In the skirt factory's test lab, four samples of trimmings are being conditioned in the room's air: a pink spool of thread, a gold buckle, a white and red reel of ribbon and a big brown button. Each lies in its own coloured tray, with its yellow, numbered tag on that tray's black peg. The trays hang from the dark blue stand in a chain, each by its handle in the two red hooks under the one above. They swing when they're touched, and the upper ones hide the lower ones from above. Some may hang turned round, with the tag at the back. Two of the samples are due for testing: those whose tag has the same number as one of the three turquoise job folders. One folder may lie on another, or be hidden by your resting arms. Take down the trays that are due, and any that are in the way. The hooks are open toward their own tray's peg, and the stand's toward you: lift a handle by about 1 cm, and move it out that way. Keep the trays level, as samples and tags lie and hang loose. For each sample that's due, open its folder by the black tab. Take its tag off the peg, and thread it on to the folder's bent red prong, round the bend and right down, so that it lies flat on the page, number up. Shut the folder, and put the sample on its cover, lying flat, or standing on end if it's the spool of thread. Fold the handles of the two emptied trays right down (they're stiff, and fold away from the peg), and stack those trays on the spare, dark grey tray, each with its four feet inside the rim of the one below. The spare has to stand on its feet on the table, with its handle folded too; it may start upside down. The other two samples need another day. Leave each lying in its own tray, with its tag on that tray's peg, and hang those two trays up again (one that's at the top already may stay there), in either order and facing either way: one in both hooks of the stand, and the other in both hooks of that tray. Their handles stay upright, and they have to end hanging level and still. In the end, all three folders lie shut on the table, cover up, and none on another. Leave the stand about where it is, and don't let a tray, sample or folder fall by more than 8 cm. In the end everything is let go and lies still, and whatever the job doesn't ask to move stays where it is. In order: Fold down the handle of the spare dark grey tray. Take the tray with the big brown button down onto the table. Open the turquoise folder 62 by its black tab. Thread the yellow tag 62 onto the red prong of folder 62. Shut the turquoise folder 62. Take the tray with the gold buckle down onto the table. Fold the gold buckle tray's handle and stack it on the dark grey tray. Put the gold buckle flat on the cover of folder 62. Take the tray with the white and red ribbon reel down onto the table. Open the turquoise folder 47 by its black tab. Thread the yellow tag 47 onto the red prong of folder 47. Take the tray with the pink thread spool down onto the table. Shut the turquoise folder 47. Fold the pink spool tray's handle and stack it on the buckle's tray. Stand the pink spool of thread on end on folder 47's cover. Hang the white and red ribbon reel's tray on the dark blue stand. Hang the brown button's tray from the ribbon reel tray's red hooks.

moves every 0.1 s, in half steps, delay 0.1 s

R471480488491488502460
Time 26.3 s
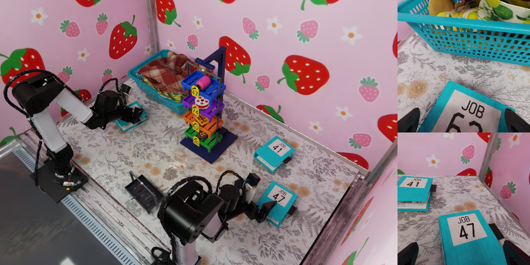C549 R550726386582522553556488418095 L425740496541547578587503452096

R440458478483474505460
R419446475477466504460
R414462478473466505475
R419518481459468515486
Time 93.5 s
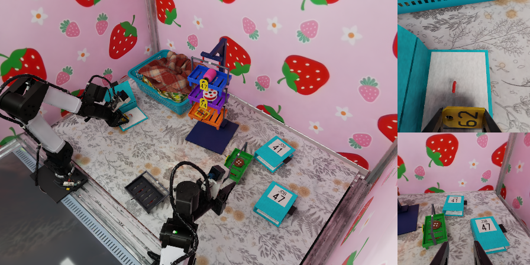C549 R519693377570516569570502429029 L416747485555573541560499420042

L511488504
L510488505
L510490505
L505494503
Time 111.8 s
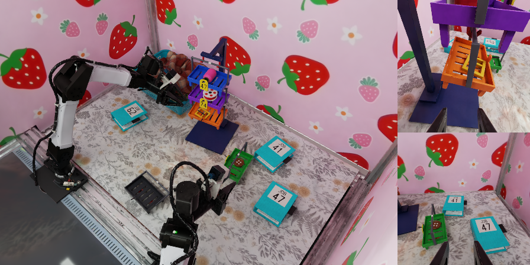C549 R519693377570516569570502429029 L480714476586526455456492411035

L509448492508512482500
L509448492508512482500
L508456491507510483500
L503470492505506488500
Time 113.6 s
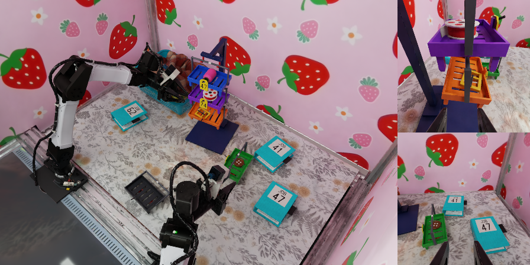C549 R519693377570516569570502429029 L482708475585520451450499413034

L527502479
L524506484
L519508491
L519510497
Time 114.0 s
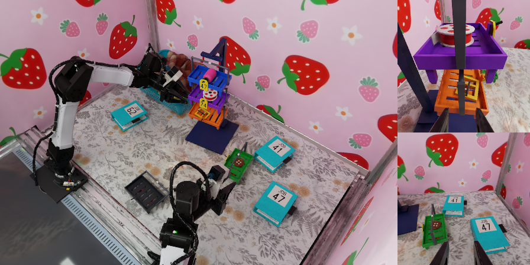C549 R519693377570516569570502429029 L485707472585520450449500414031

L520510496
L520512493
L520514493
L522514494
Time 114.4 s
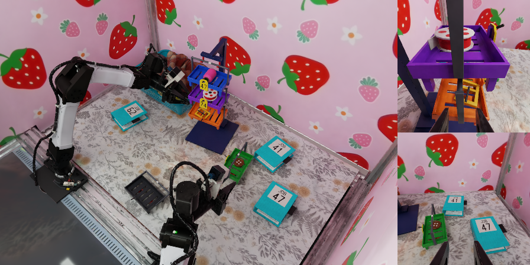C549 R519693377570516569570502429029 L487706470585519451450500414031

L517516498
L513516502500494503500
L510518505500494503500
L508518506
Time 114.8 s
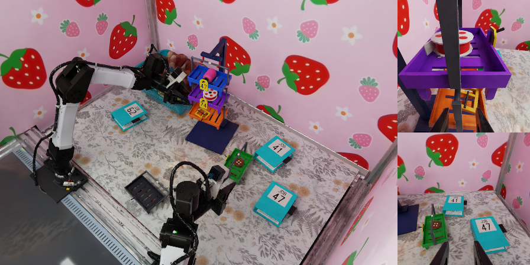C549 R519693377570516569570502429029 L489706469585519451450500413031

L507518505
L507516505
L505516503
L504516502
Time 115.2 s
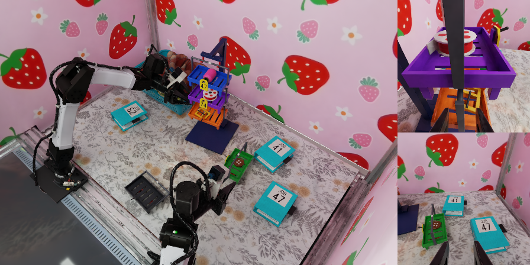C549 R519693377570516569570502429029 L489706469586520452451500413031

L503516500
L501514501
L501512501
L501510501
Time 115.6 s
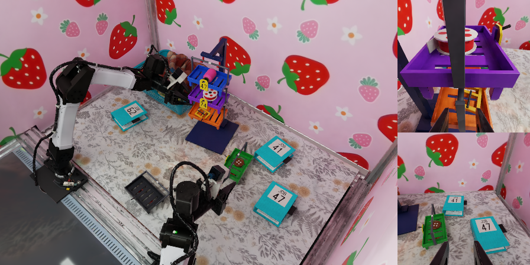C549 R519693377570516569570502429029 L489707469586520453452500412031

L501508501
L501504501
hold
hold
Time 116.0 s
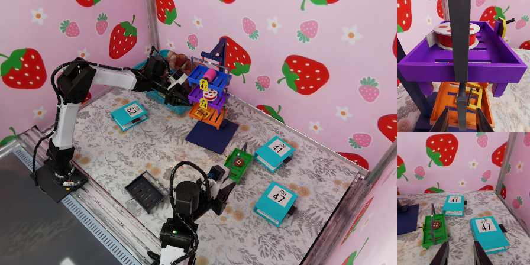C549 R519693377570516569570502429029 L490708469586521453452499412031

hold
L500498500500502500470
L500498500500500500470
L500498500500500500490
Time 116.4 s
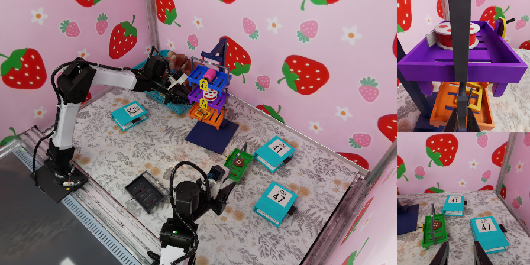C549 R519693377570516569570502429029 L490708469586521453452499412009

L500496500500500500494
L500496500500500500494
L500498500500500500494
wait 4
L497490497
L496482493
L494480490
L491478484
L490476482
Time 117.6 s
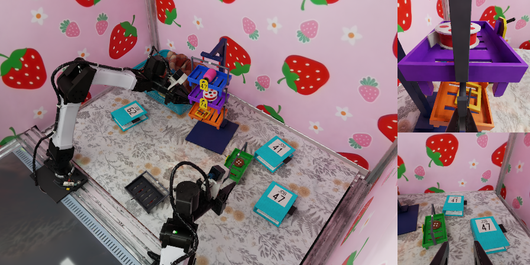C549 R519693377570516569570502429029 L490708469586521453452499412008

L490476482
L491478484
L491478487
L492478488
